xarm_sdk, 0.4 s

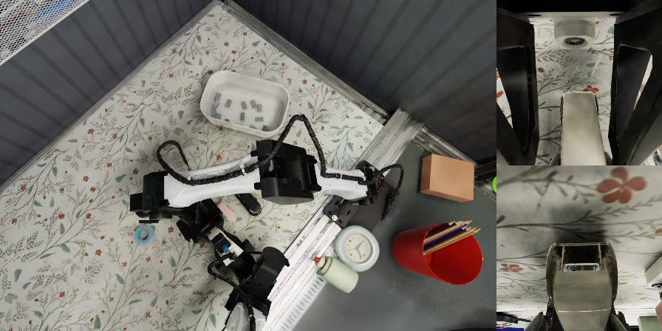R 218 31 42, -52 7 -85, -14 -99 0, 38. L 209 28 12, 90 -13 -41, -15 -99 -1, 27. Camera 139 -8 760, 18 -21 -96, -76 -65 0
right.set_servo_cartesian([218.5, 31.2, 42.0, -180.0, 32.0, -8.0])
right.set_gripper_position(334)
left.set_servo_cartesian([209.2, 28.5, 11.8, -178.9, -65.6, -9.6])
left.set_gripper_position(239)

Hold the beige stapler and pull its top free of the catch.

right.set_servo_cartesian([219.5, 32.2, 43.1, -180.0, 32.0, -7.9])
right.set_gripper_position(256)
left.set_servo_cartesian([205.7, 33.5, 1.3, -174.9, -63.3, -13.7])
left.set_gripper_position(182)
